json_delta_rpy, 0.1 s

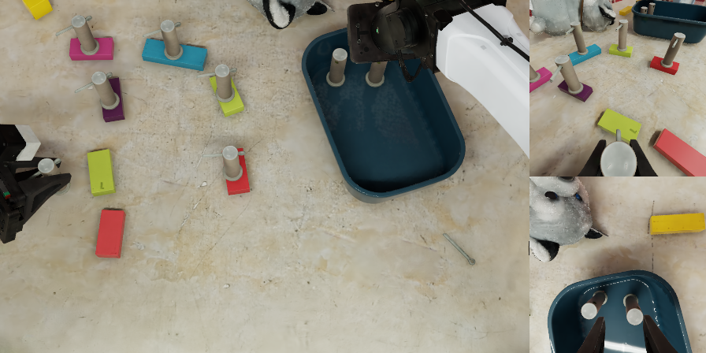R 476 -139 112, 48 7 -87, 11 -99 -2, 33. L 303 263 73, 52 -72 -46, -81 -59 0, 20. Camera -2 0 853, 36 0 -93, 0 -100 0

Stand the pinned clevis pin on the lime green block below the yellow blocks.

{"right": {"position": {"x": 0.2, "y": 0.1, "z": 0.4}, "grip": 0.37}, "left": {"rotation": {"roll": 0.2, "pitch": -0.1, "yaw": 0.2}, "grip": 0.00}}
